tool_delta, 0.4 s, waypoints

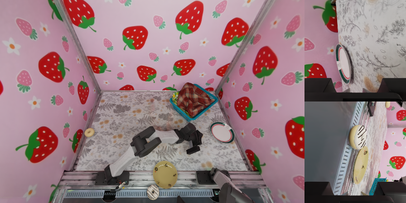R 147 821 21, -45 50 74, -24 -87 44, 26. L 349 839 389, 86 50 -1, -50 86 -2, 25. Camera 890, 0 77 64, 100 0 0

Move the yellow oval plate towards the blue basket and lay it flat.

R495504513498498498499 L500500500500500500501
